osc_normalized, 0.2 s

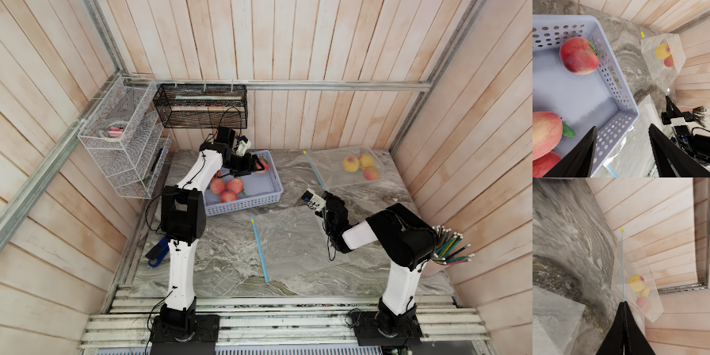R 438 -185 97, 96 -8 -25, 18 -46 87, 1. L 513 97 159, 27 -66 -70, -24 -75 61, 67. Camera -117 72 882, 63 -2 -77, -2 -100 1

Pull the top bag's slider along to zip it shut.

[0.102, 0.035, -0.091, 0.026, 0.063, -0.121, 1.00, -0.001, 0.069, -0.019, 0.108, -0.081, -0.107, -0.47]
